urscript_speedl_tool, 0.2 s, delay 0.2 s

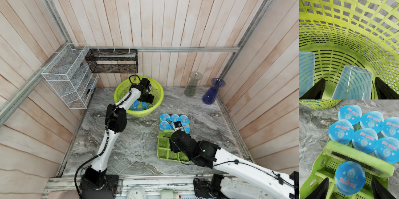R 150 664 256, -15 78 61, 97 -1 24, 68. L -18 755 611, 25 91 34, 92 -11 -38, 79. Camera 799, 0 77 64, 100 0 0

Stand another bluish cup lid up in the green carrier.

speedl(in_tool([0.000, 0.000, 0.000, 0.00, 0.00, 0.00]), a=5) # right
rq_move(74) # right
speedl(in_tool([0.001, 0.002, 0.017, 0.00, 0.00, 0.00]), a=5) # left
rq_move(38) # left
